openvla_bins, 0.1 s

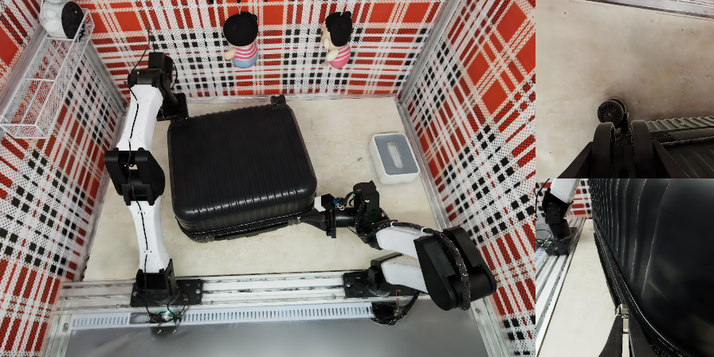R 107 115 887, -97 4 25, 10 -85 52, 8. L -295 -204 984, -3 14 99, 99 -15 6, 45. Camera 930, -1 -50 -86

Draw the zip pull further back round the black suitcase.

128 128 129 125 123 127 0 128 128 129 128 128 128 2
